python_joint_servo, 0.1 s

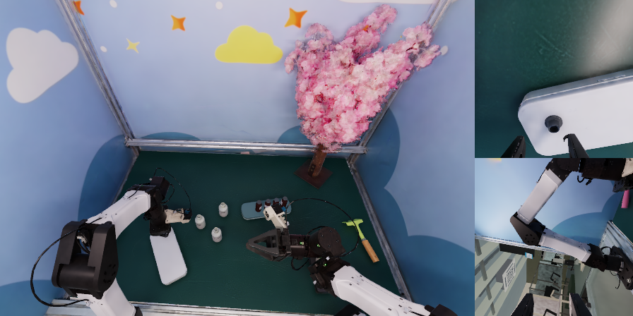R joints 31 64 22 55 -61 93, 172 -41 280, 0 99 12, 13 11 -98, 32. L joints -5 103 71 -57 -1 69, 316 275 61, 1 1 -100, -96 -26 -1, 39. Camera -56 -1 860, 68 0 -73, -1 -100 0
right.servo_j([0.541, 1.115, 0.385, 0.966, -1.064, 1.620])
right.gripper.move(0.032)
left.servo_j([-0.091, 1.798, 1.233, -0.994, -0.012, 1.206])
left.gripper.move(0.039)

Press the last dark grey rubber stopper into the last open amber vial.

left.servo_j([-0.087, 1.798, 1.237, -1.016, -0.005, 1.216])
